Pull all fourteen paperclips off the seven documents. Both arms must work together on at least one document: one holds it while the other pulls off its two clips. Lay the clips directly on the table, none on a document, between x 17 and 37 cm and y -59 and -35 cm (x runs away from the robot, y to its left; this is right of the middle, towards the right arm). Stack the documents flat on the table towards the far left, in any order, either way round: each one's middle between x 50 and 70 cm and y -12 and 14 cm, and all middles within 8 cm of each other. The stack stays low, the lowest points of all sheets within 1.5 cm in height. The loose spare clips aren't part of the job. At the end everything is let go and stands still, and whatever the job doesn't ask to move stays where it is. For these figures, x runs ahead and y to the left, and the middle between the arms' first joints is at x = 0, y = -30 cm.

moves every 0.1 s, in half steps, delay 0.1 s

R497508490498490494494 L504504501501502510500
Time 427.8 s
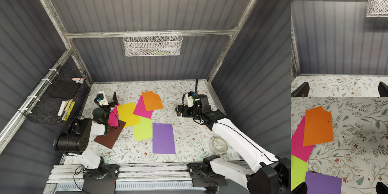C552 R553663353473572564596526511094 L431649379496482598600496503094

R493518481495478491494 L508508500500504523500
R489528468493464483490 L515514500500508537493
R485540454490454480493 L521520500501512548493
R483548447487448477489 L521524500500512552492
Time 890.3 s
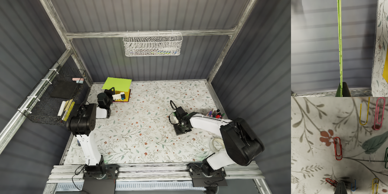C552 R552704331498599512597499523000 L430670407509506599495600495000

R487496506505496505500 L486646494450490491500
R487496506505496505500 L483644492450490491500
R487496506506496507500 L482640488452490490500
R487496506505496505500 L482638488452490490500
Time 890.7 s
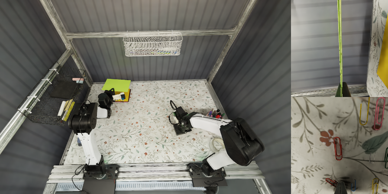C552 R552704331498599512597499523000 L428674409505508600496600492000

R487496506505496505500 L484638488452490490500
R487496506505496505500 L486634487454492492500
R487496506505496505500 L486632487454492492500
R487496506505496505500 L486634485454492492500
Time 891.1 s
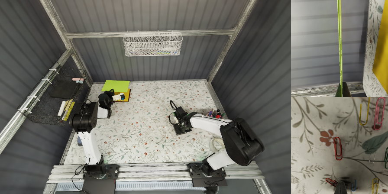C552 R552704331498599513597499523000 L426677409502510599497599490000

R487496506506496507500 L488628485456492491500
R487496506506496507500 L491622484456494491500
R487496506505496505500 L493616483458496491500
R487496506505496505500 L496612485458496491500
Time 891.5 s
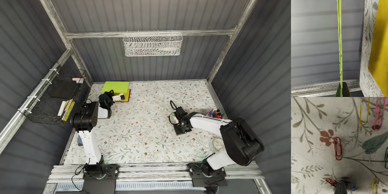C552 R552704331498599513597499523000 L425680410500512599497599488000

R487496506505496505500 L496612485458496491500
R487496506505496505500 L498612484458498491500
R487496506505496505500 L499610482459498493500
R487496506505496505500 L499596482464498495500
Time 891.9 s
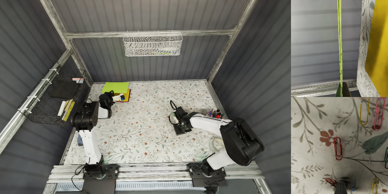C552 R552704331498599513597499523000 L424683410499515599499599485000

R487496506505496505500 L500572484470500496500
R487496506505496505500 L500556485475500499500
R487496506505496505500 L501544487479500500500
R487496506506496507500 L501534489484500500500
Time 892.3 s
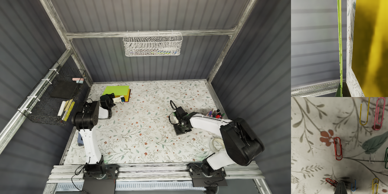C552 R552704331498599513597499523000 L424690409499524597501597476000

R487496506506496507500 L502524491487500499500
R487496506505496505500 L502516493492500500500
R487496506505496505500 L501506496
R487496506505496505500
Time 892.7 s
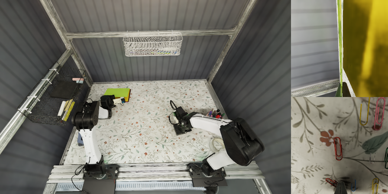C552 R552704331498599513597499523000 L424694407499530595501595470000

R487496506505496505500 L502496499
R487496506505496505500
R487496506505496505500
R487496506505496505500
R487496506505496505500
R487496506505496505500
R487496506505496505500
R487496506506496507500
R487496506506496507500
R487476506505496505490 L500496500502500499524
R486458504505496505500 L499498498502500499524
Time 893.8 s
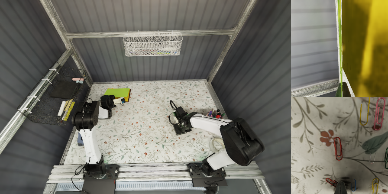C552 R552704331498599513597499523000 L424694407499530595501595470004

R487430499505496505516 L500502494492500500517
R486400495508496506516 L501508489481502499500
R485404500510498508512 L502504491481502499500
R488398493508498508520 L502504491477502500500
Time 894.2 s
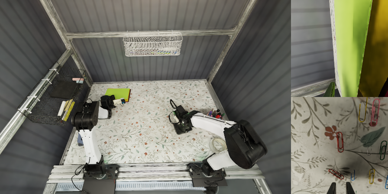C552 R552698331498599513597499525015 L424696406498536593502593464024

R493400483504500505519 L502508491473502501500
R495400481503500503510 L502510493473502501500
R493398481505500505512 L501504481477502500500
R496404478505500505511 L501500466480502501500
